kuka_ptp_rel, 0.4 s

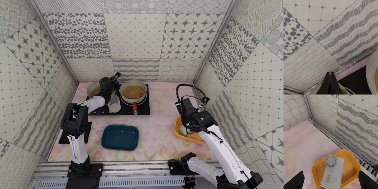R joints 24 57 68 -74 51 55, 226 -348 289, 57 -59 -57, -71 -70 1, 93. L joints -16 115 78 29 -11 36, 585 172 230, 99 -8 -14, -15 -79 -59, 4. Camera -127 -21 890, 63 -2 -78, -2 -100 1

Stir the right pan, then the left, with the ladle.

R: GRIP(93.0)
L: PTP_REL {A1 -4.52, A2 16.11, A3 22.53, A4 -7.21, A5 -11.75, A6 4.07}
L: GRIP(0.0)
